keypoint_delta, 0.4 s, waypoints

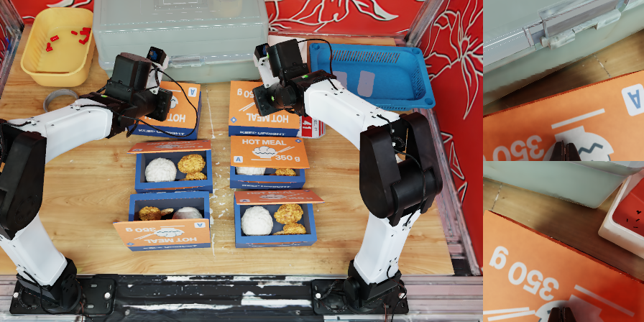R 91 756 571, -23 82 53, 92 -1 40, 0. L -156 758 569, 24 70 67, 94 1 -35, 0. Camera 852, 4 88 47, 100 -5 0

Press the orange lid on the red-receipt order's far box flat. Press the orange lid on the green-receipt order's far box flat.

R499545515496493507496493507 L499541513505493505505493505
